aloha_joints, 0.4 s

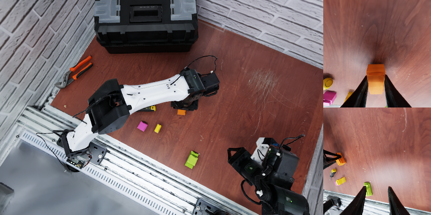R joints 8 63 43 -49 -13 27, 231 -238 107, 31 26 -91, -25 -90 -35, 44. L joints -42 133 111 -67 0 -60, 336 5 29, -2 0 -100, 32 -95 0, 31. Camera 143 3 754, 20 10 -97, 44 -90 -1
[-0.730, 2.323, 1.933, -1.172, 0.000, -1.042, 0.34, 0.132, 1.105, 0.751, -0.857, -0.235, 0.465, 0.49]

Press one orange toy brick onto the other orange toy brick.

[-0.733, 2.315, 1.983, -1.235, -0.007, -1.053, 0.00, 0.132, 1.105, 0.751, -0.857, -0.235, 0.465, 0.49]
